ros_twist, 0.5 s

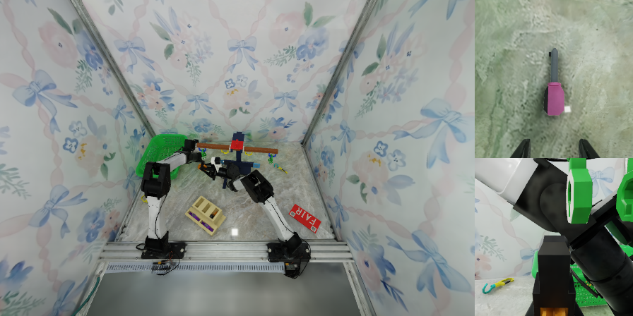R 402 150 160, 12 96 27, 99 -12 -2, 21. L 569 223 49, 61 -8 -79, -12 -99 0, 39. Camera -121 -56 898, 63 0 -78, 0 -100 0

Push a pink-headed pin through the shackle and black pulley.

right_twist: {linear: {x: 0.038, y: -0.005, z: 0.010}, angular: {x: 0.02, y: -0.02, z: 0.01}}
right_gripper: {position: 0.010}
left_twist: {linear: {x: 0.000, y: 0.000, z: -0.001}, angular: {x: 0.01, y: 0.01, z: -0.01}}
left_gripper: {position: 0.040}
